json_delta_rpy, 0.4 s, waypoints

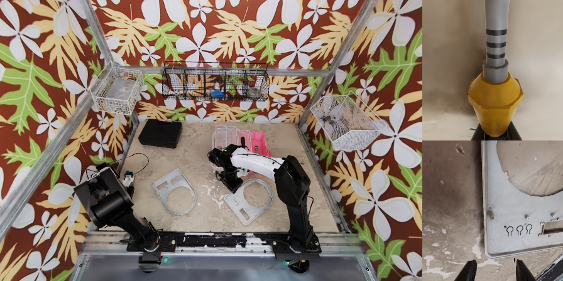R 221 -41 73, -15 -11 -98, -79 -59 19, 35. L 177 464 21, -4 -2 -100, -1 -100 2, 20. Camera -127 65 865, 63 -1 -77, 0 -100 1

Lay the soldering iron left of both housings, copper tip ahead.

{"right": {"position": {"x": 0.2, "y": 0.1, "z": 0.1}, "grip": 0.35}, "left": {"position": {"x": -0.1, "y": 3.8, "z": -2.0}, "rotation": {"roll": 1.4, "pitch": 0.5, "yaw": 0.4}, "grip": 0.01}}
